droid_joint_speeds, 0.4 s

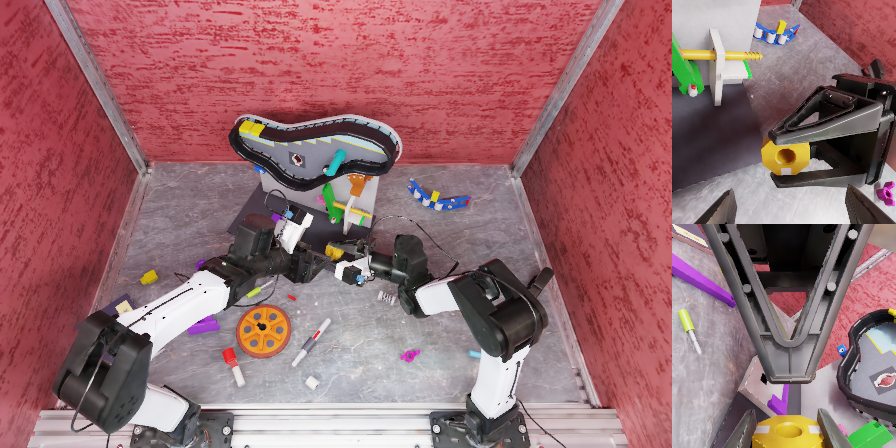R joints 28 109 41 61 -41 -55, 351 0 149, 36 93 -10, 62 -15 77, 37. L joints -28 84 50 0 26 -11, 328 39 175, 43 -75 -50, -66 -64 40, 68. Camera -132 21 962, 57 -3 -82, -1 -100 3

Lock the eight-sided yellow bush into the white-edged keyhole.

[0.00, 0.00, 0.00, 0.00, 0.00, 0.00, 1.00, -0.05, 0.16, 0.05, 0.12, -0.04, -0.04, 0.24]
